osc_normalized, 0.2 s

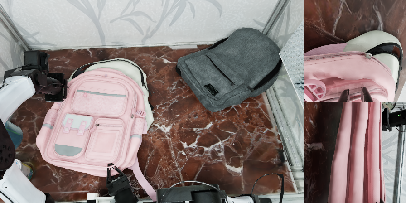R 143 114 64, 89 43 -13, 11 7 99, 41. L 454 314 87, 44 -9 -89, 89 -6 44, 14. Camera -7 -26 789, 48 0 -87, -4 -100 -2

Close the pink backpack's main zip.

[0.000, 0.000, 0.000, 0.000, 0.000, 0.000, 0.99, 0.043, 0.039, 0.006, 0.017, 0.095, -0.119, 0.59]
